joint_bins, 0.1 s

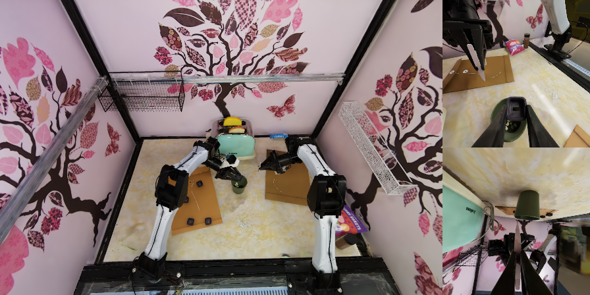R joints 6 136 123 -77 -60 82, 445 -114 158, -9 86 -51, -98 -17 -12, 9. L joints -18 136 116 -67 68 87, 392 6 146, -28 -88 -38, -95 30 -1, 30. Camera -85 39 907, 65 5 -76, 8 -100 0

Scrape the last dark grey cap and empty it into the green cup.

132 129 127 129 118 133 0 128 128 127 129 128 128 54
